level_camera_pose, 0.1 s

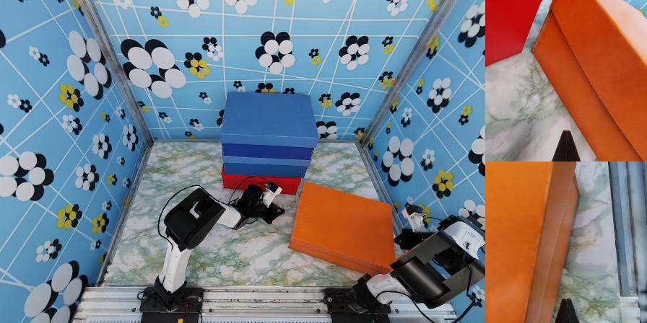R 550 793 288, -16 92 36, 97 21 -10, 0. L 159 834 422, 88 44 19, 43 -54 -72, 0. Camera 885, 0 77 63, 100 0 0
R638698322484592536597521490000 L540709355588544519543446428000

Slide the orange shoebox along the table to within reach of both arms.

L543711356588543521544447427000
